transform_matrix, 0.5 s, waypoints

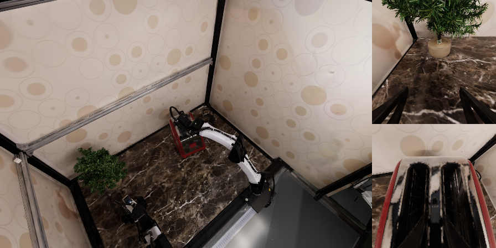R 541 -175 197, 59 -29 -75, -29 -95 14, 26. L 384 347 82, 87 21 -44, 18 -98 -11, 95. Camera 8 247 1133, 47 -38 -80, -62 -79 1
right matrix: 0.754 -0.287 0.591 0.541 -0.130 -0.947 -0.294 -0.175 0.644 0.145 -0.751 0.197; gripper: 0.026
left matrix: 0.451 0.184 0.873 0.384 -0.017 -0.977 0.215 0.347 0.892 -0.112 -0.438 0.082; gripper: 0.095

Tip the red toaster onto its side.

right matrix: 0.718 -0.293 0.632 0.538 -0.100 -0.941 -0.323 -0.180 0.689 0.168 -0.705 0.234; gripper: 0.000
left matrix: 0.451 0.184 0.873 0.384 -0.017 -0.976 0.215 0.347 0.892 -0.112 -0.437 0.082
